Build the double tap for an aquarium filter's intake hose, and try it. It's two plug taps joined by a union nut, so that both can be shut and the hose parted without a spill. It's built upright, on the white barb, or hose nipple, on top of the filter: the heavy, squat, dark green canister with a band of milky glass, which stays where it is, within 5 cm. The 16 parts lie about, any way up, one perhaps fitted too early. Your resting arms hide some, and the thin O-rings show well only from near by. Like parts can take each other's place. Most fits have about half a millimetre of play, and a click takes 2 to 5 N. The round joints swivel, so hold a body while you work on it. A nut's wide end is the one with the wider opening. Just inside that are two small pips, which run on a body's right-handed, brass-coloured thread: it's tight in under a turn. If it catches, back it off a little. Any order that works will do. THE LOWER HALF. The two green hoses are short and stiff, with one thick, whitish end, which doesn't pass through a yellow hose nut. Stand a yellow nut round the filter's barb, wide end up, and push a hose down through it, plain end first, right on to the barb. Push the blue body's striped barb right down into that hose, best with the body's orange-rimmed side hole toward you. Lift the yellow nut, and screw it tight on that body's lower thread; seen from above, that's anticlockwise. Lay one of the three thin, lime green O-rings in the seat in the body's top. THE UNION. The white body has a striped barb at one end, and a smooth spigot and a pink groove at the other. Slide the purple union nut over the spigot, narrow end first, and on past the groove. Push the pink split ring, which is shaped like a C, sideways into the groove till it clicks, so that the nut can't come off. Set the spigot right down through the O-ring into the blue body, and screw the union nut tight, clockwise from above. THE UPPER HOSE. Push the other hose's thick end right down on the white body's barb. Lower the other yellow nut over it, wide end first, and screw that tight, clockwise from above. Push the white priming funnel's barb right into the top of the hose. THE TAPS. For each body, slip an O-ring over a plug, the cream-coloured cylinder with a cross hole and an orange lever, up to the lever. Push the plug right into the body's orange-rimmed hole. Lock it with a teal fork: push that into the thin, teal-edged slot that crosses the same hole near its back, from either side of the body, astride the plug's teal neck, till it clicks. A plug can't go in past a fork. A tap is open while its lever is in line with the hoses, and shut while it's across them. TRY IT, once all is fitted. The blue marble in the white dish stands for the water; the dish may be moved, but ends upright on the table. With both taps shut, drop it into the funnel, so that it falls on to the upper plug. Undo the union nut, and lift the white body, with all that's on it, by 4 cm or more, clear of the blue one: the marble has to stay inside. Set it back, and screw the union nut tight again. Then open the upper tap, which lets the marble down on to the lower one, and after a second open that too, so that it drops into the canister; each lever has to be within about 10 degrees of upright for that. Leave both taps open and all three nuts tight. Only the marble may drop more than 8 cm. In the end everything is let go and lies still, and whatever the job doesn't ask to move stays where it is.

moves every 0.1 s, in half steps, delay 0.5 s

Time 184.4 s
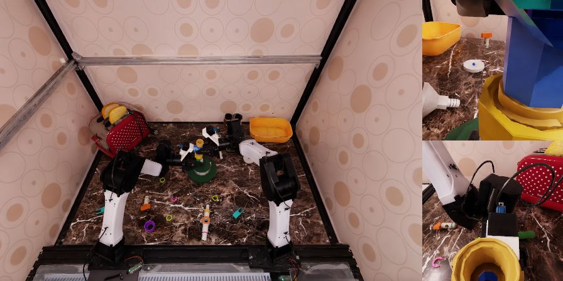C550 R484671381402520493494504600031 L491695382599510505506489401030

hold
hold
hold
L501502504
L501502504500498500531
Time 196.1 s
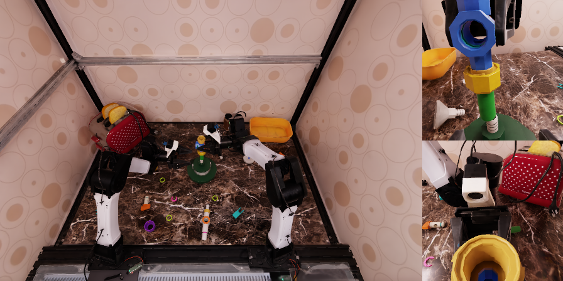C550 R486667383403526505505501600031 L477684380600501496496505400058

R498512495
R498512495
R496512494
R496512494
R496512494
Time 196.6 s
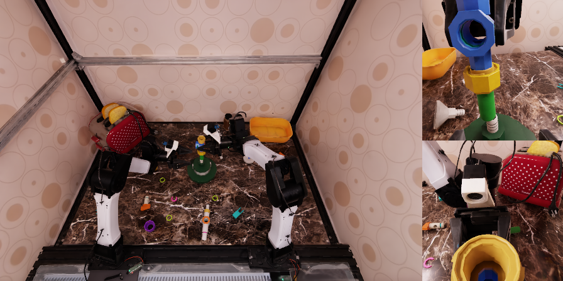C550 R486667383403525505505501600031 L477684380600501496496505400058

R496512494
R496512494
R496512494
R496512494
R496512494
R496512494
R496512494
R496512494
R496512494
R491512495
R484512497497502497490
R492512499
R498512499501502498490
R501512496
R503514492501500496490
R500512489
R495512485
R491514484499502496490
R487514483
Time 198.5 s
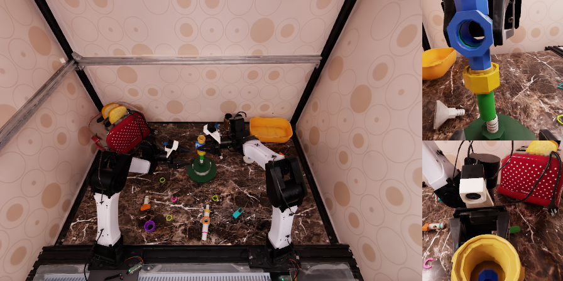C550 R486667383403525506506502600031 L477684380600501496496505400058

R483514488498502495490
R480514491496500494490
R488514492496500494490
R494514494
R496512494
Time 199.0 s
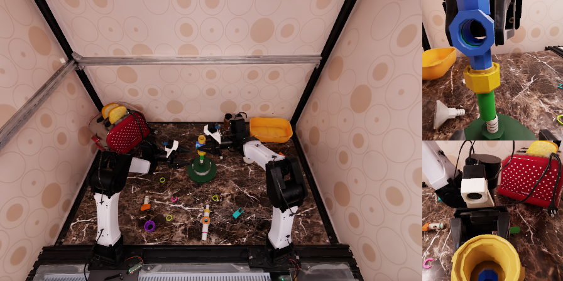C550 R487667383403525506506501600031 L477684380600501496496505400058

R494512494
R494512492
R494512492
R494512492
R494512492
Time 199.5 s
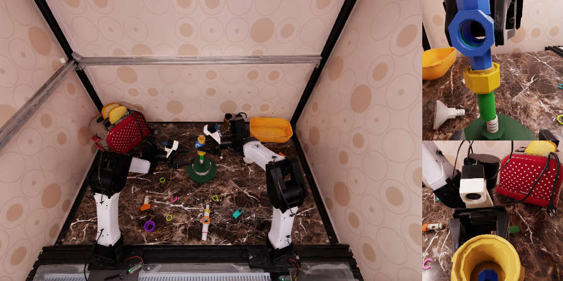C550 R486667383403525507507501600031 L477684380600501496496505400058

R494512492
R494512492
R494512492
R494512492
R494512492
R494512492
R494512492
R494512492
R497506497499500497490
R501500503498502499490
R499496502
R500492500
R496488499
R491482495
R490482492
R488480492504498499490
R489482490
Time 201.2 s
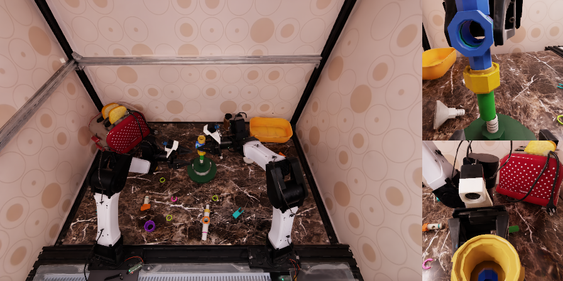C550 R487667383404526507508502600031 L477684380600501496496505400058

R489484490
R489488490
R489490490
R489492490504498501490
R489494490
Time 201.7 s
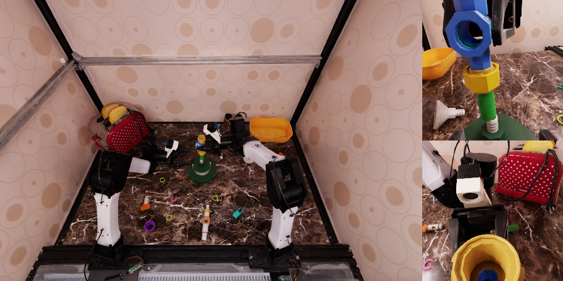C550 R487667383404526508509503600031 L477684380600501496496505400058

R491494488
R491494488
R489494488
R489494488
R489494488
R489494488
R489494488504496499490
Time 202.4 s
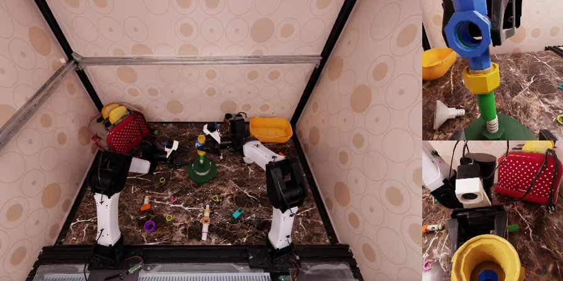C550 R486667384404526508509504599031 L477684380600501496496505400058

R491494488
R491494488504496499490
R489494488504496499490
R489494488504496499490
R491494488504496499490
R491494488504496499490
R496494492
R501496496503498499490
R501488496
R501482496
R501474498
R500466500508498501490
R500468500510498501490
R499468502512498502490
R500468500512498502490
R499466502512498502490
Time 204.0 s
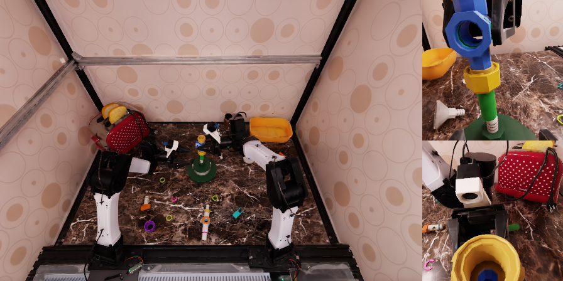C550 R487667383404527508509505599031 L477684380600501496496505400058

R499468502512498502490
R499468502511498504490
R497468501511498504490
R498470499511498504490
R498472499511498504490
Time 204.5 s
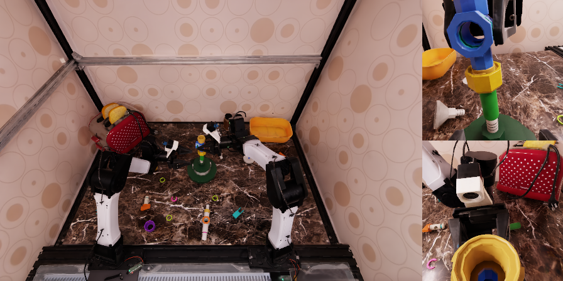C550 R486667383404528507509506599031 L477684380600501496496505400058

R499472502511498504490
R499472502511498504490
R499472502511498504490
R497474501511500504490
R497474501511500506490
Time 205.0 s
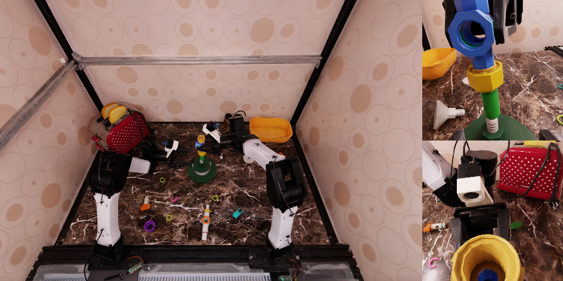C550 R486667383404529506509507599031 L477684380600501496496505400058

R497474501511500506490
R499476502509500505490
R500482500507500505490
R500490500
hold
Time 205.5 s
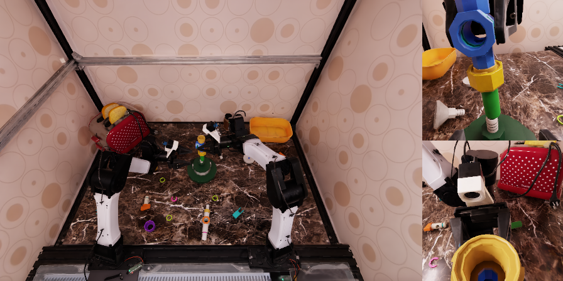C550 R487666383405529506509507599031 L477684380600501496496505400058

R499504497
R499506496
R501508496
R501506496
R501504498
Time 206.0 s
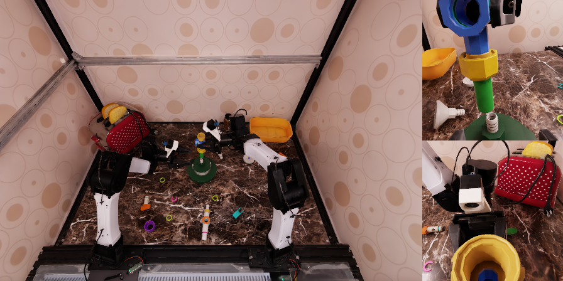C550 R486663384404526508509501600031 L477684380600501496496505400058

hold
hold
R498506493
R497510490500498500490
R496510492
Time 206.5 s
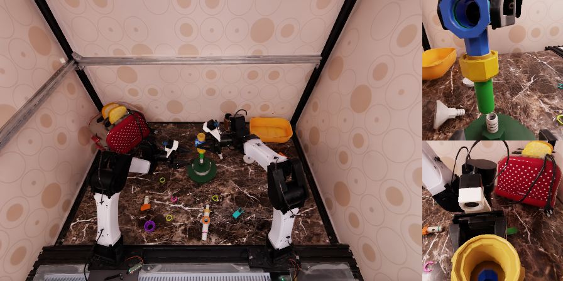C550 R486663383404526508509502600031 L477684380600501496496505400058

R498504495
R497502497
R497504497
R496502499
R496500499502500501490
R498500499
hold
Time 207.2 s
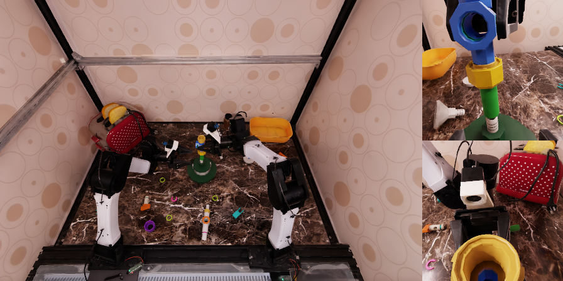C550 R487666382404527508509504600031 L477684380600501496496505400058

hold
hold
hold
hold
hold
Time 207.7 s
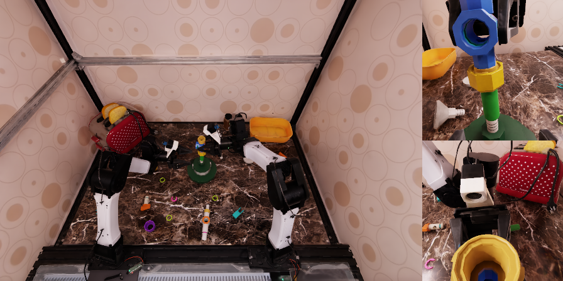C550 R487666382404526508509503600031 L477684380600501496496505400058

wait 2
R498502499
R498506499
R498508499501500498490
R497510501501500496490
R497510503502502494490
R497512503503502492490
R498512506503504492490
R498510506503504492490
R498514506500504494490
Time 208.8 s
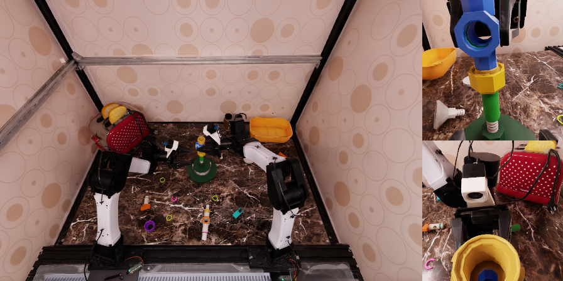C550 R486667382404526508509503600031 L477684380600501496496505400058

R500520506500502494490
R502526507500502494490
R502534505498504493490
R502538505496504492490
R502544505494504492490
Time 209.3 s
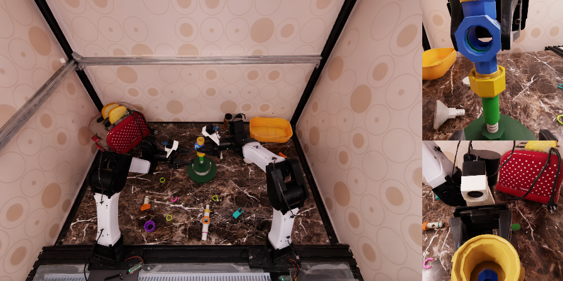C550 R486667382404528508509502600031 L477684380600501496496505400058

R502546505494504492490
R502548505493504491490
R502550505492502493490
R503552503490502492490
R503550503490502492490
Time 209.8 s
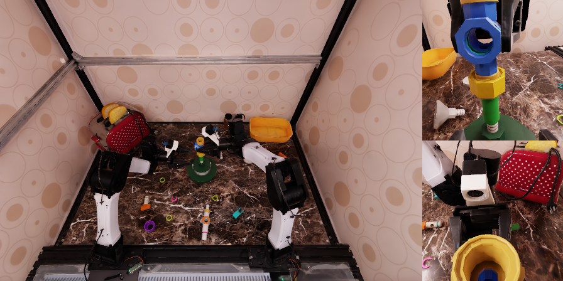C550 R485668382404528509509501600031 L477684380600501496496505400058

R503548503490502492490
R502548505490502492490
R503548503490502492490
R503548503490502492490
R503548503490502492490
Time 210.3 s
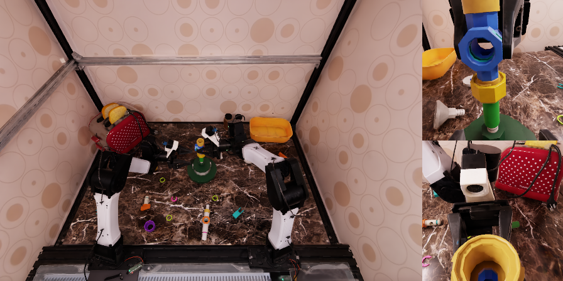C550 R486669382405528509509500600031 L477684380600501496496505400058

R502544505490502492490
R503538503489504494490
R504526501491504495490
R504524501491504495490
R504524501491504495490
R504524501491504495490
R504522499491502495490
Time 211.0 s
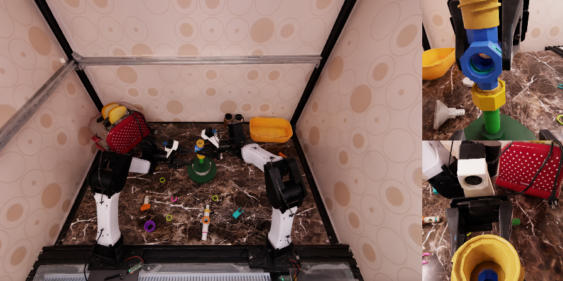C550 R485672382405529508509501600031 L477684380600501496496505400058

R504522501491502495490
R504520501493502495490
R504520501493502495490
R504520501493502495490
R502520501493502495490
R502520501493502495490
R504520501493502495490
R504520501493502495490
R504520501493502495490
R502520501493502495490
R504520501493502495490
R501508503496502499490 L515502505492504504500
R499496504498502499490 L530506511485508505500
R499496504 L545498516488508504500
R501496504 L552494514492508504500
R501498504 L549498506494506504500
R501496504 L543500504495504502500
R501498504 L535502504
R501496504 L531506502
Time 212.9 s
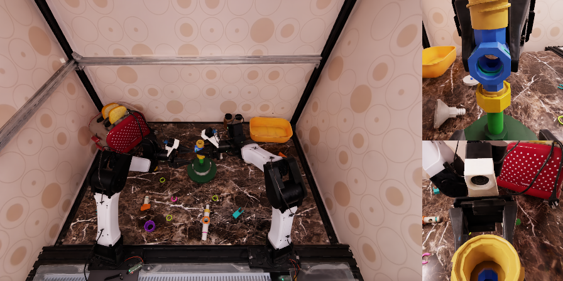C550 R485672382405529508509500600031 L478684381600502496495503400058

R501496504 L530502500
R501498504 L523498502
R499498504 L523494502
R499498502 L523496500
R499496502 L526496498503502499500
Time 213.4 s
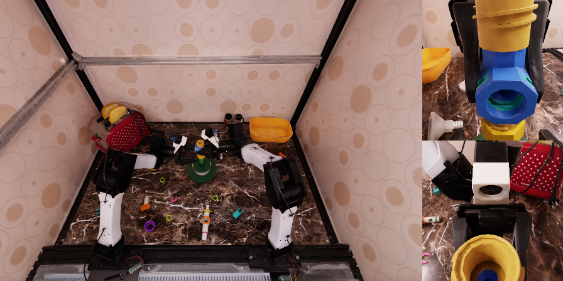C550 R485672382405529508509501600031 L486683382600503492492500400058

L524498498
L519496500
L514496503
L512494502
L510494501
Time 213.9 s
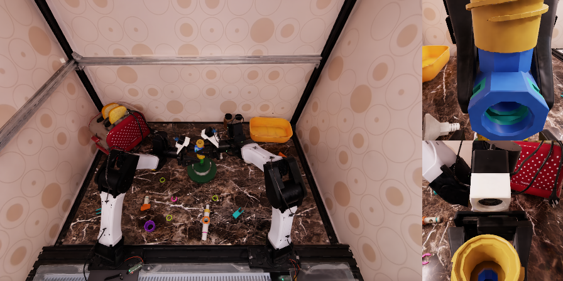C550 R485672382405530508509502600031 L489683382600504492492499400058

L510494501
L508496501
L506498500
hold
hold
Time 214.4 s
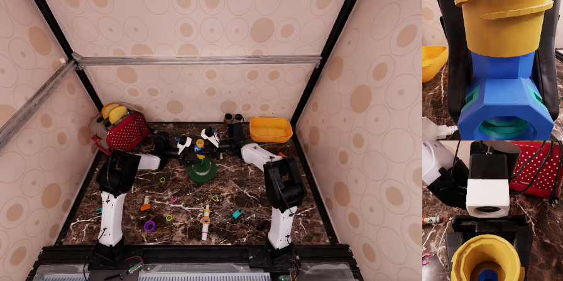C550 R485672382405530508509502600031 L490684382600504492492499400058

hold
hold
L500500500500502500469
L500500500500502500469
L500500500500502500483
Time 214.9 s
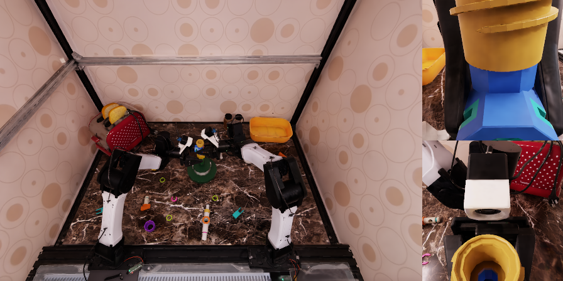C550 R485672382405530509510502600031 L492683382600504491491500400058

L498500499498500499492
L498500499498500499492
L498500499500500500492
hold
hold
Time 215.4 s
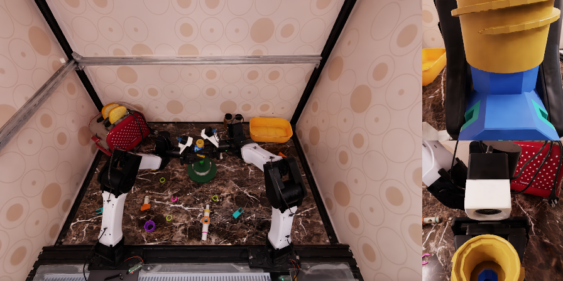C550 R485672382405530509510502600031 L492683382600503491491500400036

L501500503501498503490
L504500508504494506490
R504496514504514501490 L504494514505482504490
R506494525508528503490 L502490518503472503490
R506494525508530503490 L502490518501470503490
R508494526508540503490 L501490522500458500490
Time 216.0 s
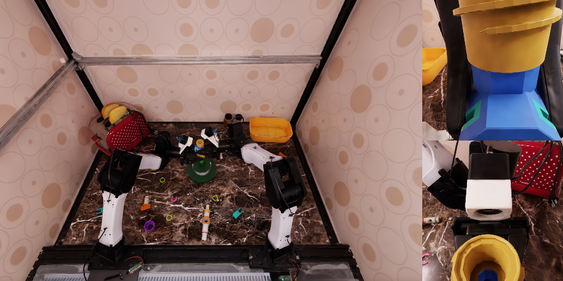C550 R485672382405530509510502600031 L492683382600503491491500400035

R511494529506550502490 L498490525498448499490
R512496527506558502490 L497492527498438499490
R515498529504560501490 L495494526496436499490
R518498527501560503490 L493494527496434499490
R519498526501560503490 L491494526496434499490
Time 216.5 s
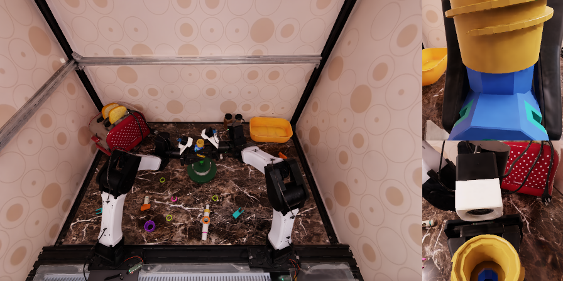C550 R485672383406529516517502598031 L492683382600504496496502400035

R517500519501558503490 L491496520496438499490
R514502513502554501490 L493498514496442501490
R512504508499542502490 L497500509496454501490
R509506505497532503490 L499502504496462501490
R508506503495524502490 L501504503495472502490
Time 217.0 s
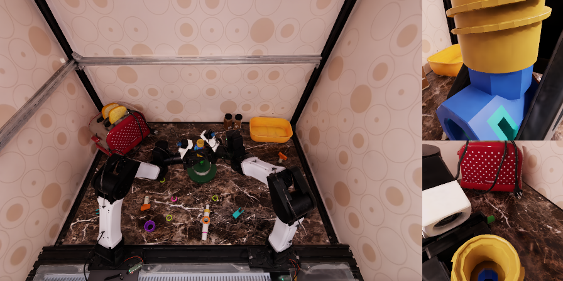C550 R486672384414529543545502589031 L492683383597504524524501403035

R509506503494520504490 L501504503495476502490
R509506505492518504490 L501504503497480503490
R509506505494514504490 L501504503497482503490
R509508505492514504490 L501504503497484503490
R509506505492514504490 L501504503497484503490
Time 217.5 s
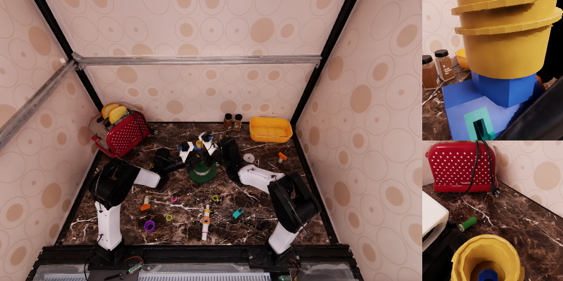C550 R486672383426529560562498578031 L491683383589504545545500411035

R509506505492514504490 L501504503497484503490
R509506505492514504490 L501504503497484503490
R509506503492514506490 L502504501497484503490
R509506503492514504490 L501504503497484503490
R509506505492514504490 L501504503497484503490
